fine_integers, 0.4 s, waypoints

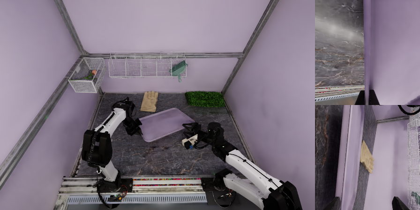R 262 -110 188, 57 74 -34, 34 16 93, 61. L 268 165 125, -16 -47 -87, 55 -77 31, 4. Camera -121 64 888, 64 -1 -77, -1 -100 0
26210,-10989,18841,9537,21671,16117,6085,26784,16456,12458,25885,7304,-4079,368

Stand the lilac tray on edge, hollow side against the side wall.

26180,-10985,18498,9809,21775,16082,6038,27099,15330,14332,25076,6730,-3756,0
